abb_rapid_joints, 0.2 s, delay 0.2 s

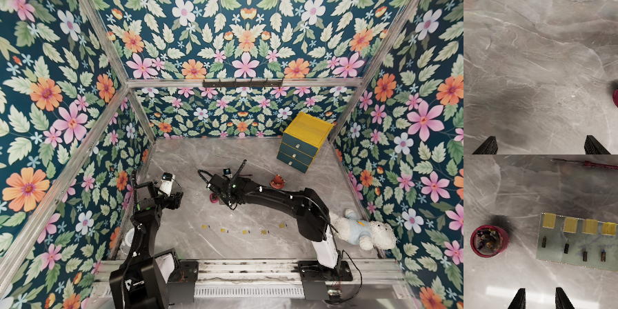R joints 61 120 99 -52 21 49, 286 79 105, 44 7 -89, 14 -99 -1, 24. L joints 18 60 30 -16 26 23, 294 329 124, 73 -20 -66, -26 -97 1, 69. Camera -113 62 906, 63 0 -78, 0 -100 -1
T_ROB_R: MoveAbsJ [60.9,119.7,99.4,-51.9,21.1,49.3], vmax, fine, tool0;
T_ROB_R: g_MoveTo 23.8;
T_ROB_L: MoveAbsJ [18.5,59.7,30.0,-16.3,26.2,23.2], vmax, fine, tool0;
T_ROB_L: g_MoveTo 69.4;

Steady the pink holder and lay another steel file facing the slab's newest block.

T_ROB_R: MoveAbsJ [68.0,112.9,98.6,-66.3,21.4,63.2], vmax, fine, tool0;
T_ROB_R: g_MoveTo 23.6;
T_ROB_L: g_MoveTo 69.7;
